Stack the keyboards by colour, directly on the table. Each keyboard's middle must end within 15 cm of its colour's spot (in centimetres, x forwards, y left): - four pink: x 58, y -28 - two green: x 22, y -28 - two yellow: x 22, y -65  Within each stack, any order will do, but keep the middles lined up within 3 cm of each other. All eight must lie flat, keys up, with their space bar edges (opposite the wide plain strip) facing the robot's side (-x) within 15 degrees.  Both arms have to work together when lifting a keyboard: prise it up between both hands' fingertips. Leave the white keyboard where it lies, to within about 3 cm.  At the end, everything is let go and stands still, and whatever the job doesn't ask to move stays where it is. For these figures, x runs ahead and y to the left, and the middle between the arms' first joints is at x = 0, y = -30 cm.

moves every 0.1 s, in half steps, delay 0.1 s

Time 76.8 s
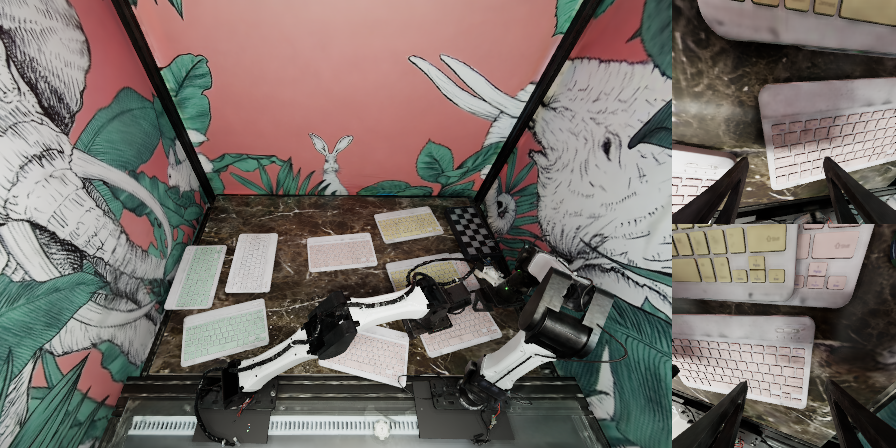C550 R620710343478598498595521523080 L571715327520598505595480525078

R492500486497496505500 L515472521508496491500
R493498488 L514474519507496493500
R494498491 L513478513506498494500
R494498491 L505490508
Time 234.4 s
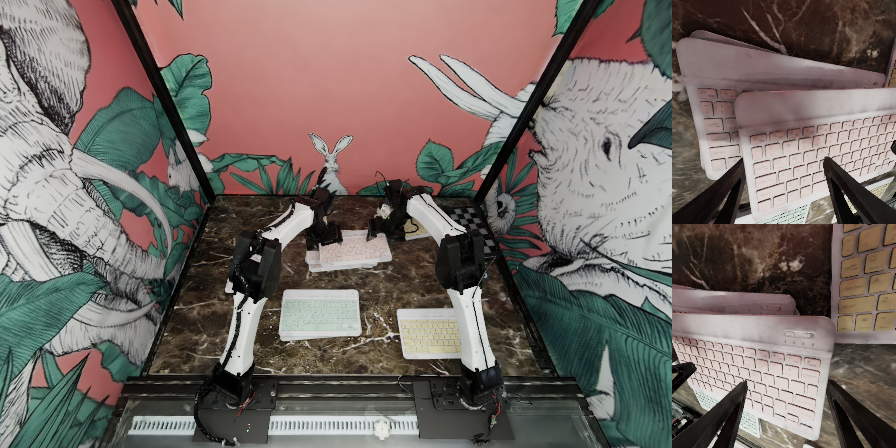C550 R539704401466594504594534506080 L497706397528595513595470511078

R388474519508508524500 L492466521507528474500
R403470519511502524500 L509470530512524474500
R417466523513500525500 L526476533517522473500
R442470527517496522500 L540488530518516476500
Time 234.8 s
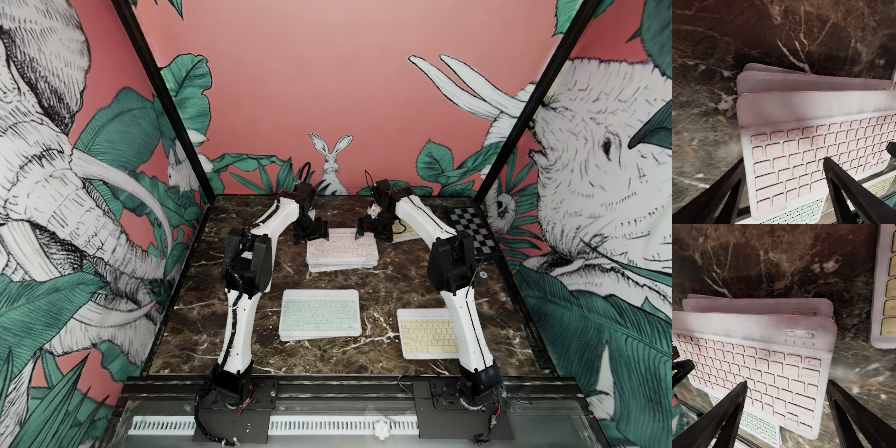C550 R530703402463593506593537501080 L487705401530595512595469506078

R457472534520494520500 L544496528518512479500
R469494526516494515500 L541504517515510481500
R478508517510496511500 L539512506508510484500
R483510513508496510500 L535512501507510485500
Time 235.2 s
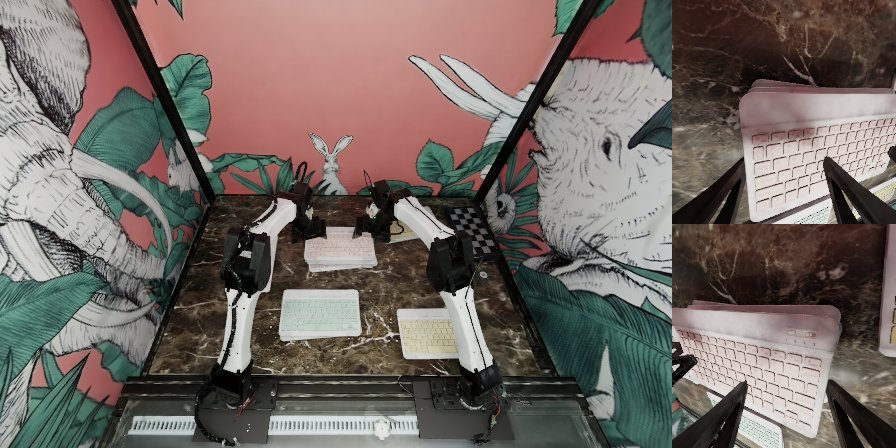C550 R528706403462592508593538500080 L485707404531594516595468505078

R487498513506496509500 L528508497503508488500
R491496513507498507500 L524506492502508489500
R495494516506498506500 L520502491501508491500
R500494514507498504500 L515502491501506491500
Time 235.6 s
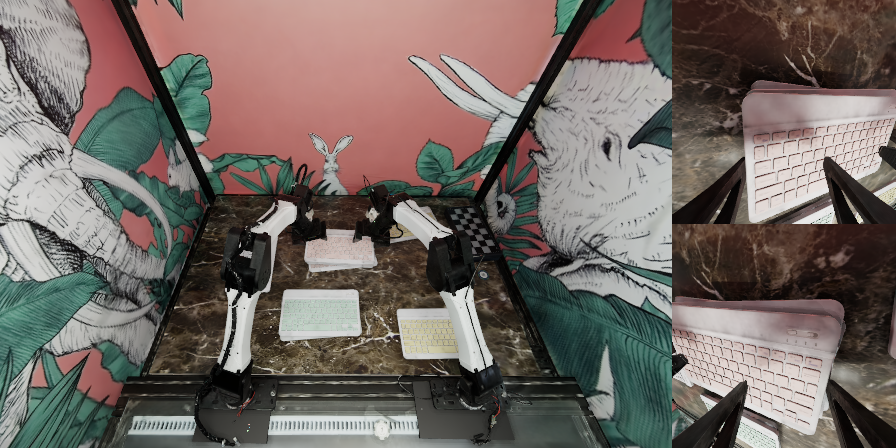C550 R529709402463593507593537500080 L485709404531594516595468505078

R504490517507498504500 L510502492500506493500
R509492515506500502500 L505502492500506493500
R515492517 L503500492500506496500
R519494515504500500500 L501500491500506496500
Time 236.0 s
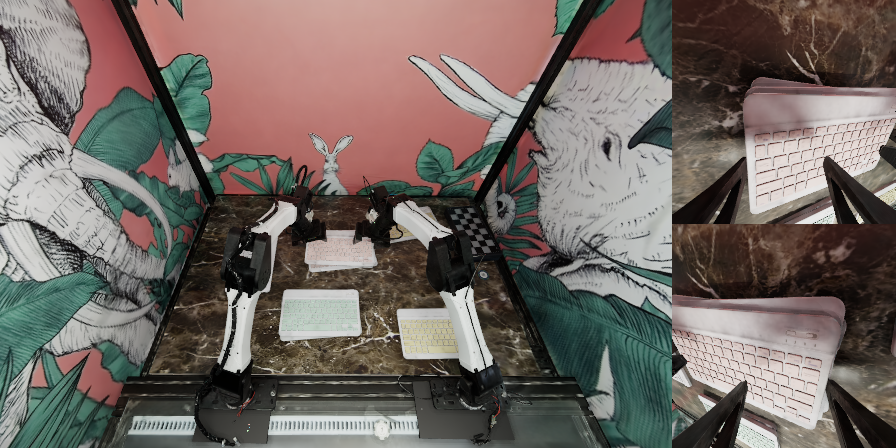C550 R529710401463593506593537500080 L485710403531594516595468505078

R517494514 L501500491500504496500
R513494513 L503500492500504496500
R513494513 L502496494500504496500
R513494513 L503494495502504494500
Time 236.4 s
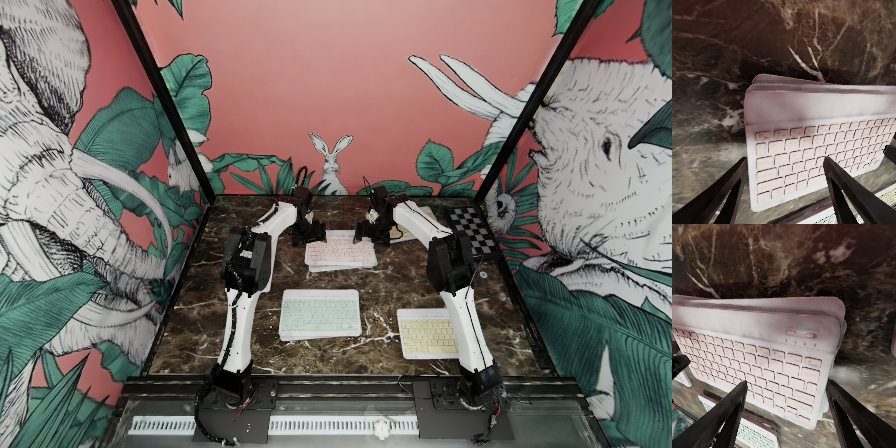C550 R529710401463593506593537500080 L485711403531594515595468505078

R513494513 L503494495502504494500
R513494513 L503494495502504494500
R513494513 L505492496502504494500
R510496511 L506488499503504495500
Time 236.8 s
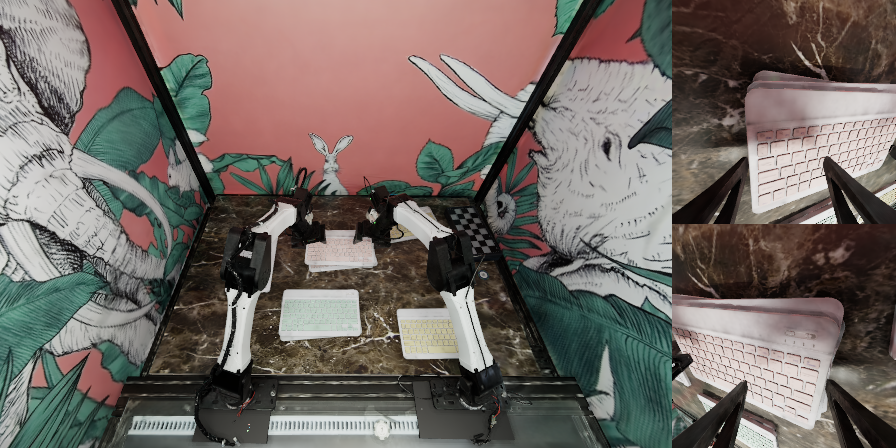C550 R529710402463593507593537500080 L485712402531594514595468505078

R503494507 L506484502505504496500
R498496503 L503484502
R496496502 L503484502
R496496502 L501484503
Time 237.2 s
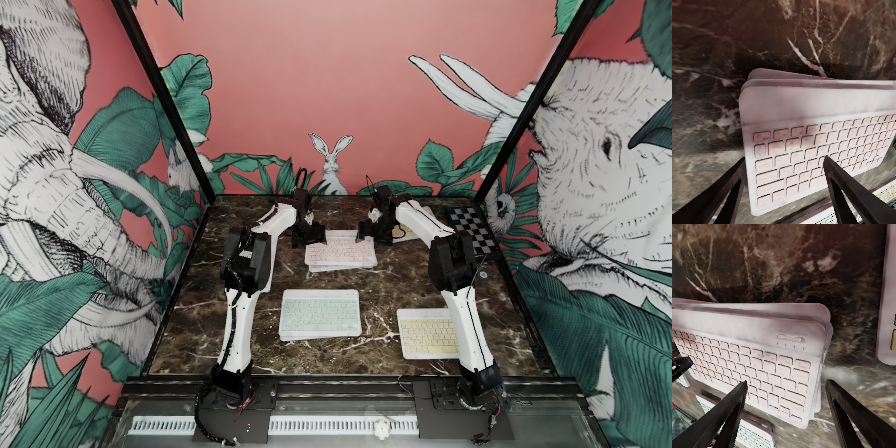C550 R531710402463593507593537500080 L485712402533593513594466503078

R496496502 L501488503
R496496502 L499494502
R498496503
R500496504
